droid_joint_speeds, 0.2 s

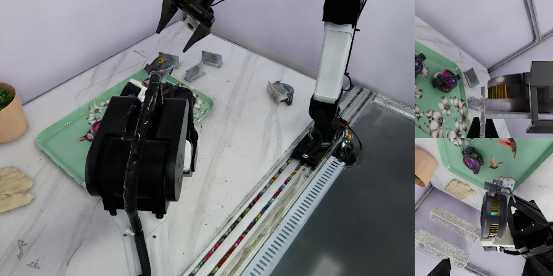R joints 10 97 99 -68 -42 87, 345 -112 267, 16 71 -68, -87 -22 -43, 68. L joints -54 107 43 60 -25 -54, 334 -50 164, 86 -50 -7, -25 -55 80, 2. Camera -127 331 648, 43 -51 -75, -76 -65 1

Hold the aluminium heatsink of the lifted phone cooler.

[0.17, 0.13, 0.20, 0.04, 0.27, -0.43, 0.00, 0.28, -0.04, -0.10, 0.05, 0.52, 0.33, 1.00]
